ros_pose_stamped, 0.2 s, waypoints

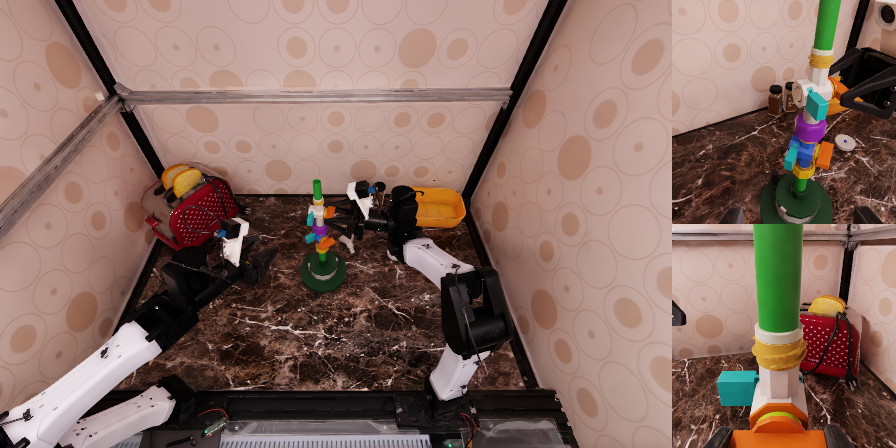R 396 -50 289, 19 98 -1, 98 -19 -2, 46. L 284 105 307, 79 -58 -18, -58 -81 9, 54. Camera -131 -52 878, 64 -1 -77, -1 -100 1
right_pose: {position: {x: 0.3960, y: -0.0496, z: 0.2893}, orientation: {x: -0.553, y: -0.445, z: -0.539, w: 0.453}}
right_gripper: {position: 0.0455}
left_pose: {position: {x: 0.2838, y: 0.1053, z: 0.3069}, orientation: {x: 0.740, y: -0.206, z: 0.599, w: 0.228}}
left_gripper: {position: 0.0538}

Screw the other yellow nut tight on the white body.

right_pose: {position: {x: 0.3962, y: -0.0497, z: 0.2894}, orientation: {x: -0.553, y: -0.445, z: -0.539, w: 0.453}}
right_gripper: {position: 0.0342}
left_pose: {position: {x: 0.2648, y: 0.1326, z: 0.2671}, orientation: {x: 0.796, y: -0.204, z: 0.531, w: 0.207}}
left_gripper: {position: 0.0539}
